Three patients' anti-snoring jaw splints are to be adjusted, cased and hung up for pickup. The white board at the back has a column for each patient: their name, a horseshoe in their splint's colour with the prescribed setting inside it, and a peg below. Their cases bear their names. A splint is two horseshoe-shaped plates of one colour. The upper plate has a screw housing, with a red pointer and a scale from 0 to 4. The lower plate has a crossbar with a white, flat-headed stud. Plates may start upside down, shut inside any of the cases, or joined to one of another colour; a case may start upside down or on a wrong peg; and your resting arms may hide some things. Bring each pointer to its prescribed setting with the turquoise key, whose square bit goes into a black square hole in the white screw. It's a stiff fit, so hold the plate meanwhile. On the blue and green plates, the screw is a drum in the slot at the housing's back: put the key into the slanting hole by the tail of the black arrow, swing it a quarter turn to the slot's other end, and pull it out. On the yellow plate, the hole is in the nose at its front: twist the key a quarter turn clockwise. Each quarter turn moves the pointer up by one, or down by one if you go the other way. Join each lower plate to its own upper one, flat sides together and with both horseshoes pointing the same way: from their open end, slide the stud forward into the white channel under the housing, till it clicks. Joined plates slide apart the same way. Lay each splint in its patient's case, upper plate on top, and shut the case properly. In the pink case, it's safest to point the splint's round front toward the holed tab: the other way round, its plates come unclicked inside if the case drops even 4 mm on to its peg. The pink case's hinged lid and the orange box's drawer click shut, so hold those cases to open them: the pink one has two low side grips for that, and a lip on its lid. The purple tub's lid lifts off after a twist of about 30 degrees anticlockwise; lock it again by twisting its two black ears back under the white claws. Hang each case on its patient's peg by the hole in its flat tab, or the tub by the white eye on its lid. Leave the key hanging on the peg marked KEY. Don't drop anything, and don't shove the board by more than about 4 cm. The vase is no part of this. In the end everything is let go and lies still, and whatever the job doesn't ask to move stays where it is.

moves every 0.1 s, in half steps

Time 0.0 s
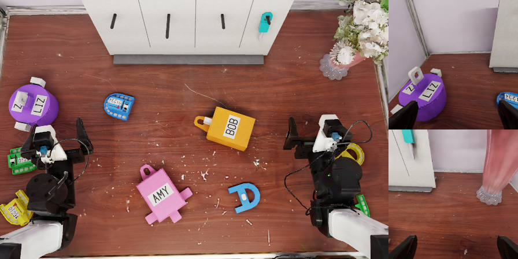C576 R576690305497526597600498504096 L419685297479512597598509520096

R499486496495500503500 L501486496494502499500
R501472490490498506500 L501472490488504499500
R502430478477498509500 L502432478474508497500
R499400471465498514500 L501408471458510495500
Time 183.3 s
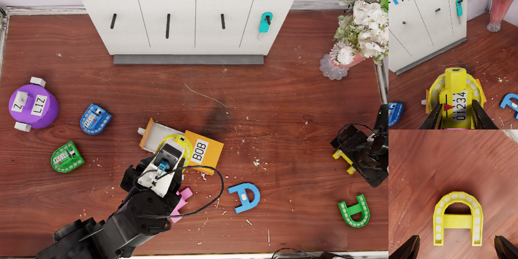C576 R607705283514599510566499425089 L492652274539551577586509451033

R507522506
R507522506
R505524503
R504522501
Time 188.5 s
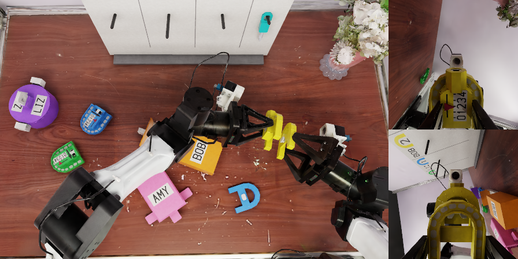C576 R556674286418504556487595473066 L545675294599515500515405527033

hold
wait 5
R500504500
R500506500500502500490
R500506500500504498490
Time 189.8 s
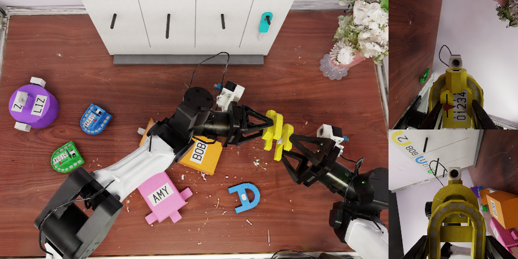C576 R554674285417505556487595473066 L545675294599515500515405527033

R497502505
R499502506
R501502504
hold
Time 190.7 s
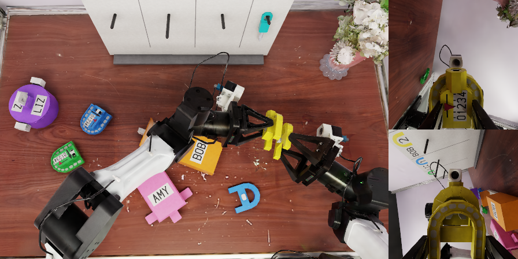C576 R554674286418505557487596474066 L545676294599516500515405527034

hold
R500502502500502500508
hold
R498502501
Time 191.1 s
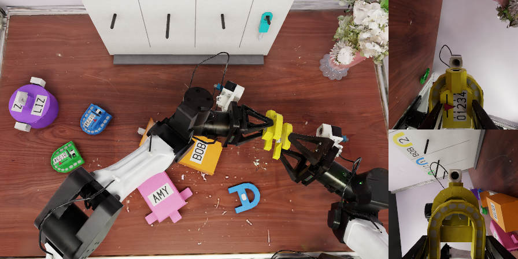C576 R554675286418505558487596474066 L545676294599516500515405527033

R497500503
R493500504
R490498506
R488498505
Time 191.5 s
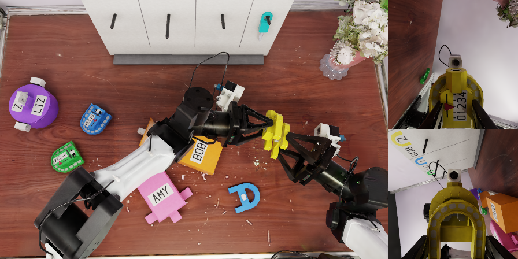C576 R552675286418505557488596474066 L545676294599516500515405527034

R488496507
R490496508
R492496508
R496494507
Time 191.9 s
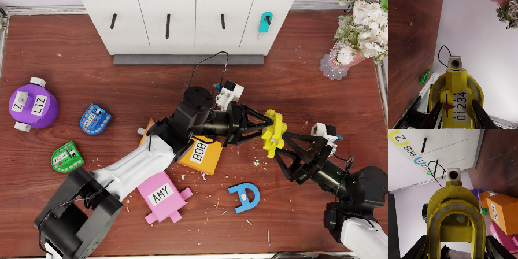C576 R551675286419505558488596474066 L544676294599516501515405528034

R499494506
R499494504 L503498495
R499494504 L503498497
R499494504
R499494504
R499494504
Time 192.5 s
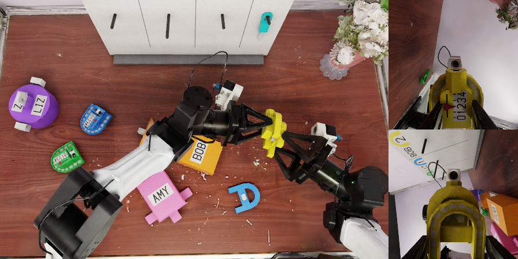C576 R551675287419505558487596474066 L544676294599516501515405528034

R500494502
R500494502
R500496502
hold
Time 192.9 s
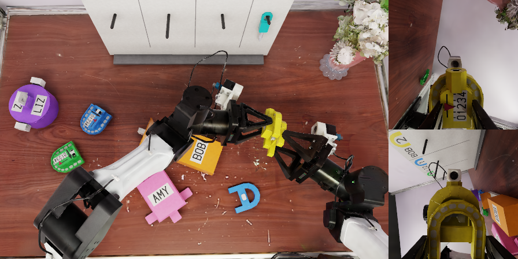C576 R551675287419505558487596474066 L544675295599516501515405527034

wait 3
R500500502500502502500 L501500496
R501498504 L501500494
R502498507501504504500 L502498492498502500490
R504498509500504506500 L503498488498504500490
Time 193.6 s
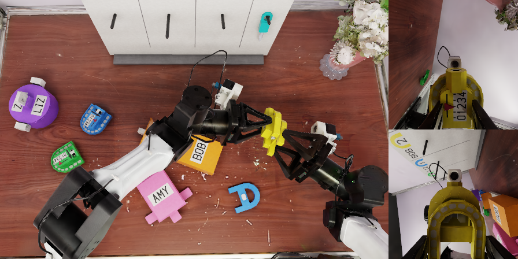C576 R551675288419504559486595473066 L544675295599516502515405527034

R507498514501506504500 L504496484499506498490
R508498517501506502500 L505494479499508498490
R510496517502506499500 L506494475499510498490
R512496519503508497500 L507492471499512498490
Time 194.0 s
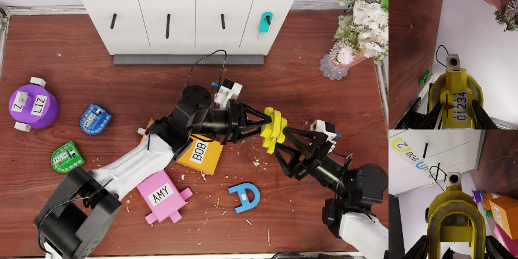C576 R551675289419504559484595472066 L544675295599516502514405527034

R512498518501508494500 L508492469499512498490
R513500516502508492500 L508494467499514498490
R513500514501508490500 L509492463499516498490
R513502514501508490500 L510492459497516497490
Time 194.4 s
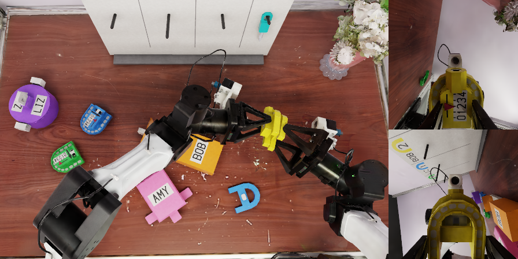C576 R551675290420505559486595473066 L543675296599515502514405527034

R518502519500512494500 L512496452496520499490
R525502525501514496500 L512500443494522499490
R529500530504520499500 L515504434492526500490
R534498538506522500500 L515508425490530499490
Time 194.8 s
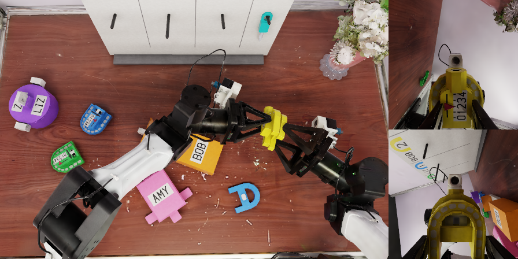C576 R551675291419506558487595473066 L543675296599516503514405528034

R536500538504524501500 L516502421492532500490
R538502539502526500500 L517496418493534496490
R538508537498528501500 L519482418498536493490
R538514537494528500500 L521470419500536492490
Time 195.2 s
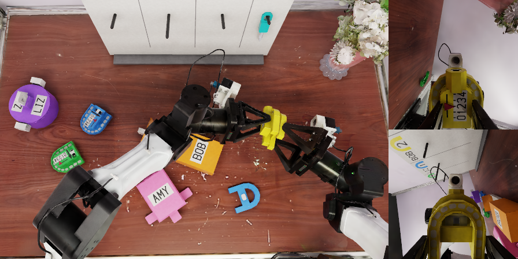C576 R551675291418504558486595473066 L543676296599516503515405528034

R537520534491526502500 L520462421503536488490
R537526534489526501500 L522452421506536485490
R532522529489522501500 L519458433505530487490
R525520523490518499500 L516464444505526489490
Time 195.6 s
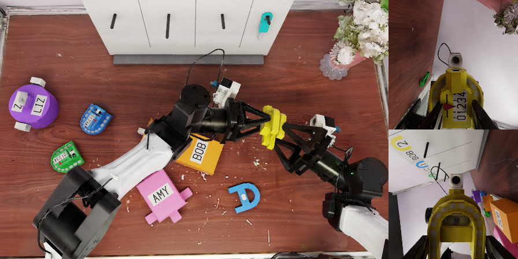C576 R551675291418503557486595474066 L543676296599516503514405528034

R522516518492514500500 L514472452504522491490
R519514515494512499500 L513478458504518493490
R515512512494510499500 L511482464501516494490
R514510510494508499500 L510486468501514496490
R512508509496508499500 L509488471501512496490
R511506507497506497500 L508492475500510498490
R509504504499504498500 L507496479500508498490
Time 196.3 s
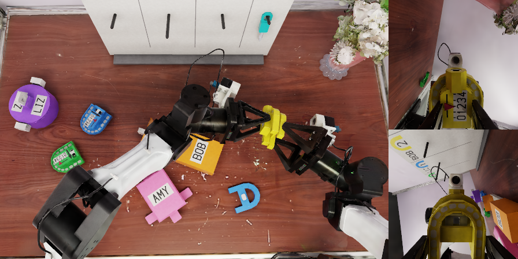C576 R551675292418504557486595474066 L543676296599516504514405528034

R506502501 L506500485500506500490
R506502501500502498500 L506500483
R506502501 L506500483498506500490
R508502502 L506498483500506500490
R508502502 L506498483500506500490
R506502501 L506500483498506500490
